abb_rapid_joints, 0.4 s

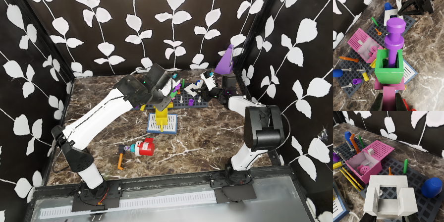R joints -4 92 52 8 -38 -16, 437 -217 157, 68 59 -44, 61 -78 -10, 31. L joints -54 99 110 -65 -13 6, 287 -19 298, 50 -34 -79, -76 -61 -22, 13. Camera -160 3 880, 55 -4 -84, -9 -100 -1
T_ROB_R: MoveAbsJ [-4.2,92.4,52.2,7.6,-38.2,-15.8], vmax, fine, tool0;
T_ROB_R: g_MoveTo 30.6;
T_ROB_L: MoveAbsJ [-53.6,98.7,110.0,-65.0,-12.7,6.0], vmax, fine, tool0;
T_ROB_L: g_MoveTo 13.4;

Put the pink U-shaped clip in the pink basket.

T_ROB_R: MoveAbsJ [-2.2,103.0,63.1,7.3,-33.4,-19.8], vmax, fine, tool0;
T_ROB_R: g_MoveTo 0.0;
T_ROB_L: g_MoveTo 0.0;
